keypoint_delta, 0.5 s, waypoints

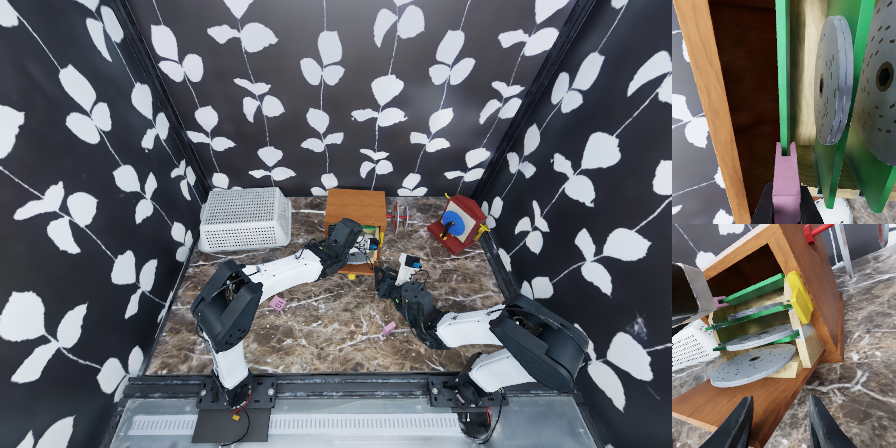R 152 733 428, -35 24 91, 85 49 19, 42. L 20 681 536, 7 51 86, -3 86 -51, 14. Camera 856, 1 77 64, 100 -1 0

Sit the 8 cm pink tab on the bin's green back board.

R502496502497506498507509499 L500508511501488507500512493
